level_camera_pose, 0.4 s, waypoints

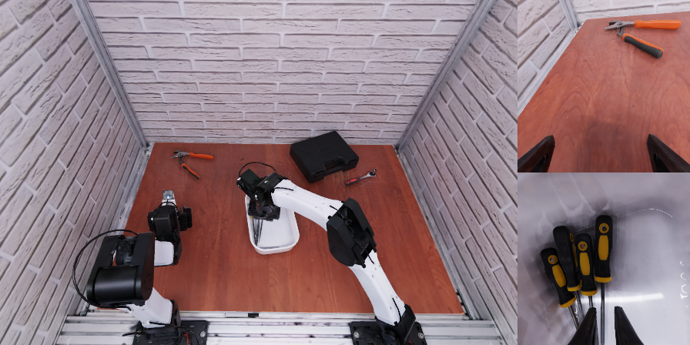R 25 846 483, -1 97 24, 99 4 -13, 15. L -305 831 490, -30 47 83, 95 19 24, 85. Camera 886, 1 78 63, 100 -1 0
R506711371499597524599504487015 L424708372470547583595519524085

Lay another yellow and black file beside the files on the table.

R506717370498597524599505487015
